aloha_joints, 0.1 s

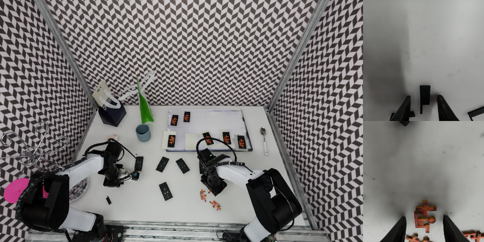R joints 32 92 49 -46 0 79, 213 -168 13, 0 0 -100, -72 -69 0, 46. L joints -7 84 42 -47 -1 82, 218 280 17, 1 0 -100, -100 -3 -1, 36. Camera -102 -61 881, 64 5 -77, 6 -100 -2
[-0.120, 1.460, 0.733, -0.813, -0.009, 1.425, 0.39, 0.565, 1.613, 0.858, -0.800, 0.000, 1.371, 0.49]

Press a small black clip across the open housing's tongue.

[-0.122, 1.479, 0.734, -0.809, -0.010, 1.426, 0.38, 0.565, 1.613, 0.858, -0.800, 0.000, 1.371, 0.49]
